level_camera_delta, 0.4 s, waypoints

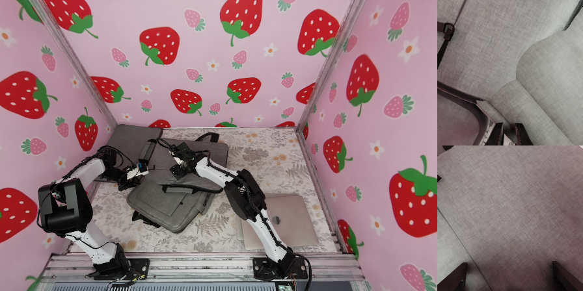R -202 801 515, -45 78 44, 70 0 71, 89. L -405 817 432, 40 91 14, 35 -1 -93, 12. Camera 879, -2 78 63, 100 2 0

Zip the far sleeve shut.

R506511496496500496501 L498498506499502501496
